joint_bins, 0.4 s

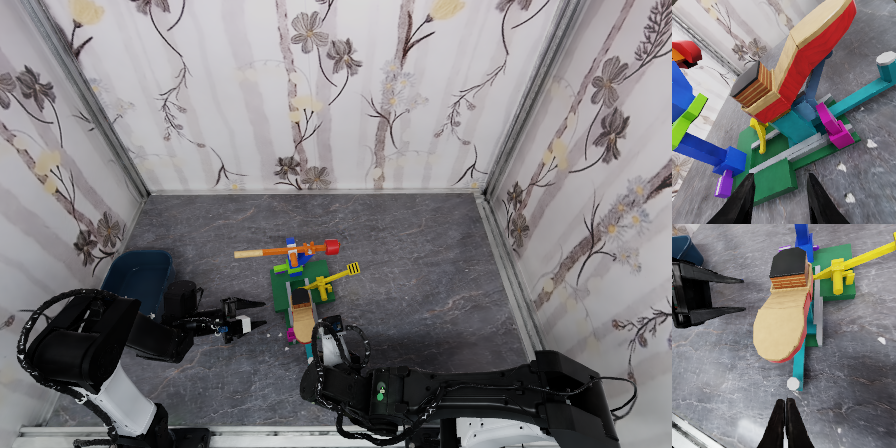R joints 81 68 37 -18 35 55, 145 -27 135, 65 42 -64, 32 -91 -27, 0. L joints -7 98 19 47 61 68, 272 122 80, 29 -92 -26, -79 -7 -61, 35. Camera -128 -65 903, 64 0 -77, 0 -100 0

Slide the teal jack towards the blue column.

137 134 90 171 123 136 0 128 128 128 128 128 128 101
